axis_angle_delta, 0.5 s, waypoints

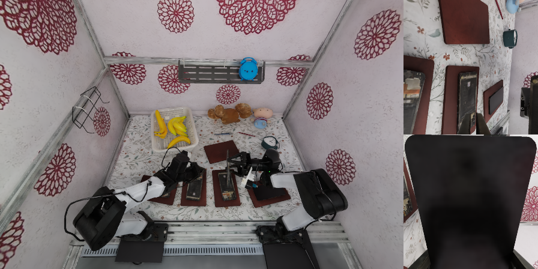R 254 -72 190, 1 100 -2, 3 2 100, 73. L 255 53 120, 46 -70 -55, 10 -58 81, 7. Camera -135 67 876, 64 -1 -77, 1 -100 2

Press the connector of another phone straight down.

right position: 3.9 -0.3 -2.1; rotation: -0.29 0.75 -0.59 19.8; gripper: 3.2
left position: -0.3 1.2 -3.2; rotation: 0.87 0.30 -0.40 27.3; gripper: 0.0
